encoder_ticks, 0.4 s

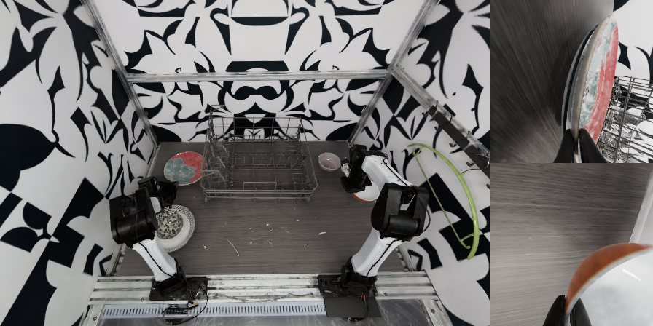R joints -10 106 83 -63 13 -17, 348 -412 97, 3 -25 -97, 9 -96 25, 4. L joints 25 107 44 28 32 -68, 432 393 42, 82 -23 -53, 51 -14 85, 4. Camera -120 67 885, 63 -1 -78, -2 -100 0
1932,3254,2993,1337,2200,1854,4,2334,3269,2545,2363,2411,1273,4

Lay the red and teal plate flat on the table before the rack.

1932,3254,2993,1337,2200,1854,0,2345,3171,2534,2332,2445,1254,0
